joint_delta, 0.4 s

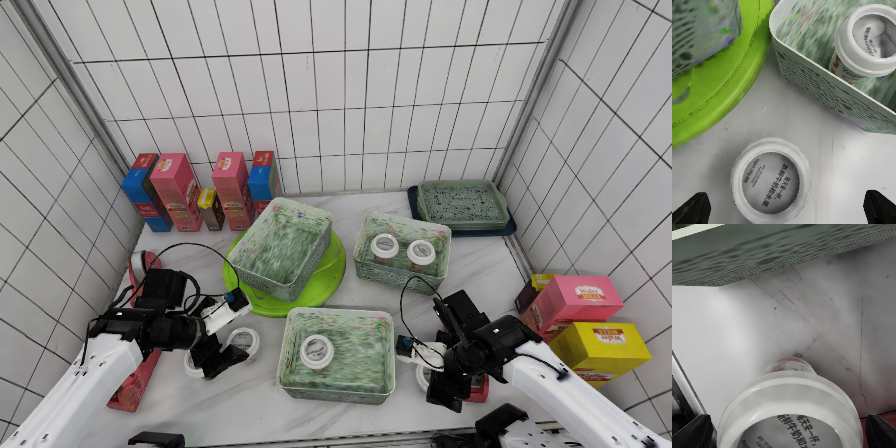R joints 22 53 33 -59 -10 -44, 132 -217 66, 9 24 -97, 93 -38 -1, 92. L joints -8 62 44 -51 29 49, 215 191 128, 24 -53 -81, -89 -45 3, 91. Camera -94 -15 818, 66 -2 -75, -6 -100 -2

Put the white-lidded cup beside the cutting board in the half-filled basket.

R501502500505500504501 L553477473509532532501
